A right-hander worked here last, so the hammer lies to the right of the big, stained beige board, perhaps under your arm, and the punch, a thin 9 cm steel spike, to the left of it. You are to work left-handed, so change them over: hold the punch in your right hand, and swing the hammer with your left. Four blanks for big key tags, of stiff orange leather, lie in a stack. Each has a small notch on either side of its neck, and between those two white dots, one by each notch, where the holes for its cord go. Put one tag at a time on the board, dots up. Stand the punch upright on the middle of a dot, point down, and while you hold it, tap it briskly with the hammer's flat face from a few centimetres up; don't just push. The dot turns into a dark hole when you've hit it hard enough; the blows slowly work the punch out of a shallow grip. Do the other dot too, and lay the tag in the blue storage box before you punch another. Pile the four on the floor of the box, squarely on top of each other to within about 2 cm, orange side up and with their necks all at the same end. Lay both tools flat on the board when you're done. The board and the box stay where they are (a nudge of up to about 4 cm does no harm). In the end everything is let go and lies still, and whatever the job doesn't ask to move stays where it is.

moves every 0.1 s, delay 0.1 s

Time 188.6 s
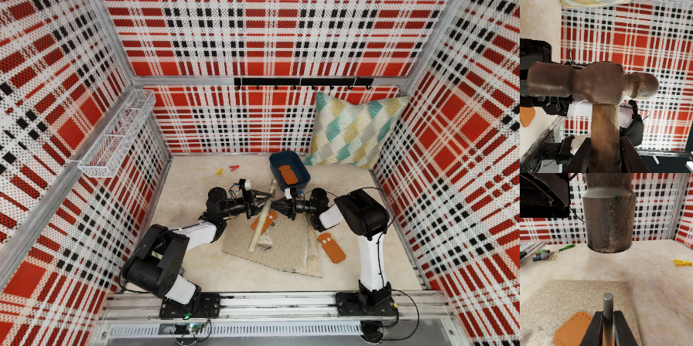C550 R514692369400500507507501600008 L510659357596500527497400509021

hold
R500502500501500501493 L500502500
R500505500 L500504500
R500507500503500502493 L500507500
R501511499504500502493 L501508500
R501515499503500502493 L501508500
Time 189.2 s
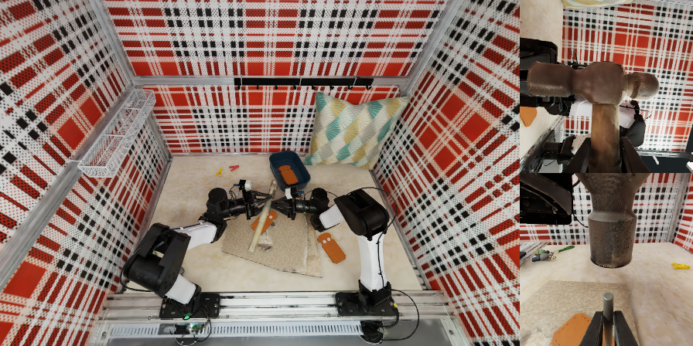C550 R514691369400498507507497600008 L510662357596500527498401510021

R501520499 L501507500
R501520499 L500506500
R501519499497500499493 L500505500
R501517499496500499493 L500504500
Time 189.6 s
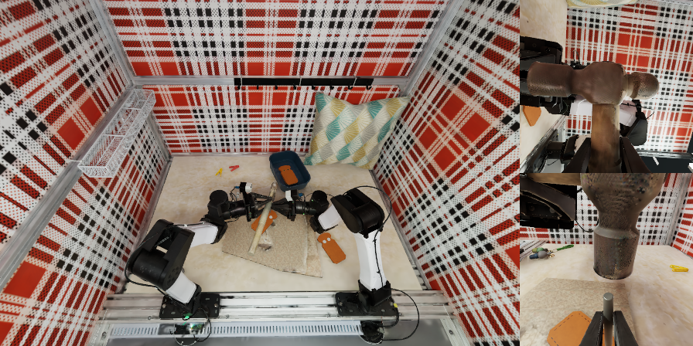C550 R514694369400497507507495600008 L510665357596501526498401510021

R501518499494500498493 L500502500
R501519499493500498493 L500500500
R501520499493500498493 L500499500
R501520499493500498493
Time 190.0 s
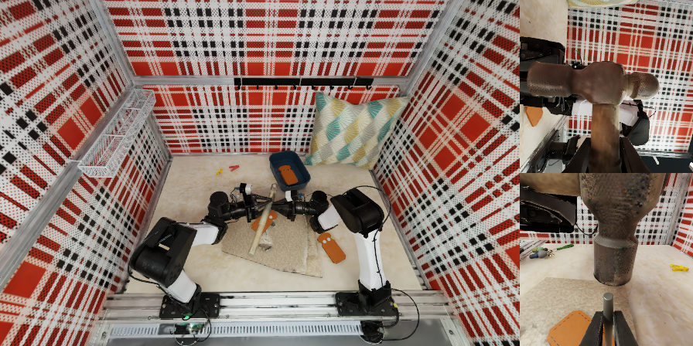C550 R514694369400497507507495600008 L510666357596500526498400510021

R501520499493500498493
R501519499493500498493
R501519499493500498493
R501519499493500498493
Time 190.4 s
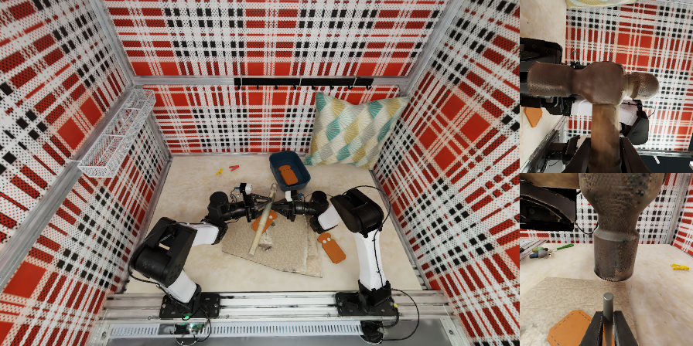C550 R514695369400498507507497600008 L510666357596500526497400509021

R501515499494500498493
R501508500497500499493
R500502500
hold
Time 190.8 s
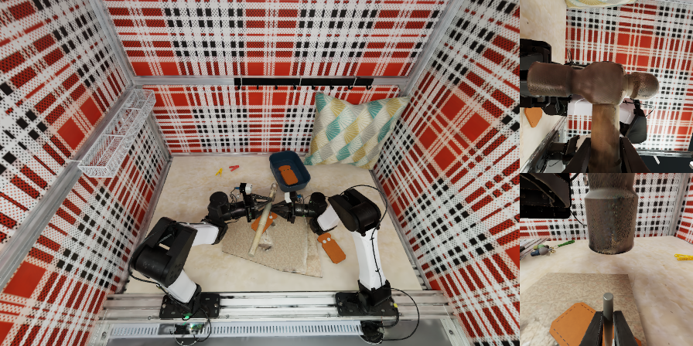C550 R514698369400500507507501600008 L510666357596500527497400509021

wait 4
R500504500497500499493 L501499499503500499490
R500509500494500497493 L501498497506500498490
R501511500493500497493 L501497498507500497490
R501512499492500497493 L500494499506500498490
